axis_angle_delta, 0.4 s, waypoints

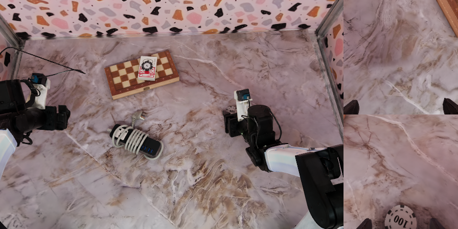R 420 -211 29, 80 19 -57, 22 -97 0, 65. L 391 351 122, 55 -7 -83, -12 -99 1, 90. Camera 26 -2 877, 42 0 -91, -3 -100 -1

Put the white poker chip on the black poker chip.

right position: 0.3 0.1 -1.8; rotation: -0.23 0.97 -0.04 2.6; gripper: 6.6
left position: 0.0 0.0 0.0; rotation: -0.74 0.49 -0.46 0.1; gripper: 9.2
